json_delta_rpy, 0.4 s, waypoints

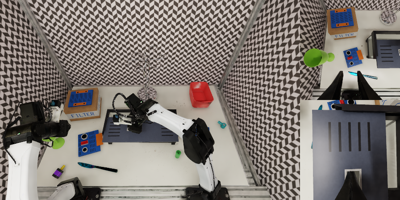R 295 73 136, 4 45 -89, 100 -1 4, 0. L 237 348 265, 57 0 -82, 1 -100 0, 30. Camera -119 -37 889, 63 0 -78, 0 -100 -1

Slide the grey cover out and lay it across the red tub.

{"right": {"position": {"x": -3.2, "y": -0.7, "z": -5.0}, "rotation": {"roll": -0.4, "pitch": 1.2, "yaw": 0.4}}, "left": {"position": {"x": 0.0, "y": -0.3, "z": 0.2}}}
